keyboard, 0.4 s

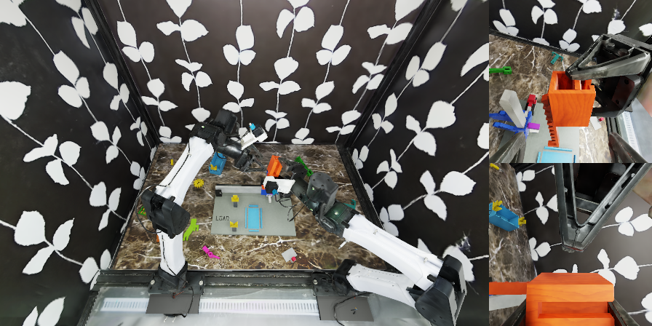R 125 552 431, -53 13 84, 24 -93 29, 60. L 62 536 442, 87 48 -12, 5 -31 -95, 73. Camera 883, 1 77 63, 100 -1 0

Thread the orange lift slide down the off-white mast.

R> x41 L> d11 f6 s1
